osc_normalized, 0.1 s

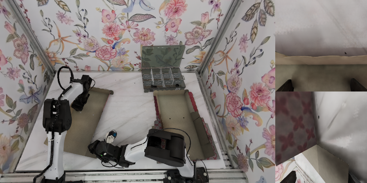R 174 157 38, 40 70 -59, -28 -52 -81, 70. L 486 275 17, 11 37 -92, 95 -30 0, 80. Camera -108 -28 900, 60 -8 -79, -11 -99 2

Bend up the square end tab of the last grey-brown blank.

[-0.004, 0.010, 0.004, 0.008, -0.005, 0.001, -0.47, 0.000, 0.000, 0.000, 0.000, 0.000, 0.000, -0.70]
